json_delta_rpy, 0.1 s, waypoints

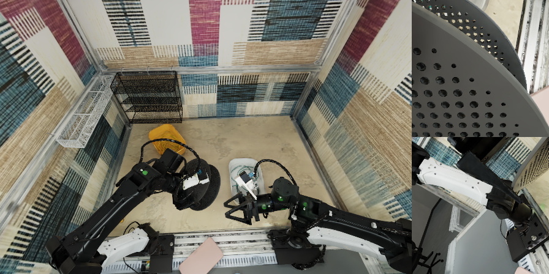R 60 -12 263, -6 99 -14, 61 -7 -79, 84. L 131 105 226, -1 -59 -81, -97 -19 15, 77. Camera -117 59 869, 63 -1 -78, -4 -100 -2

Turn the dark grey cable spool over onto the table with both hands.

{"right": {"position": {"x": -45.2, "y": -11.0, "z": -54.1}, "rotation": {"roll": -21.8, "pitch": 12.9, "yaw": -0.1}, "grip": 0.90}, "left": {"position": {"x": 10.8, "y": 14.2, "z": -30.7}, "rotation": {"roll": 23.1, "pitch": -4.0, "yaw": -3.4}, "grip": 0.40}}
